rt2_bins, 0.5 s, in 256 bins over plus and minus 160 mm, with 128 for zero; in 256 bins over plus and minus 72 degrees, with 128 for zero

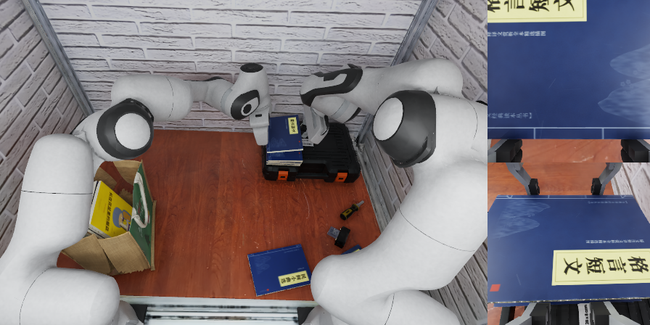R 625 -277 181, 3 38 -93, 100 -3 2, 29. L 626 -128 159, 0 -21 -98, -100 2 0, 76. Camera -115 -40 891, 63 -1 -78, 1 -100 3

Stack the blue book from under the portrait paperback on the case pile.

0 128 128 123 128 128 128 157 128 128 123 128 128 128 1
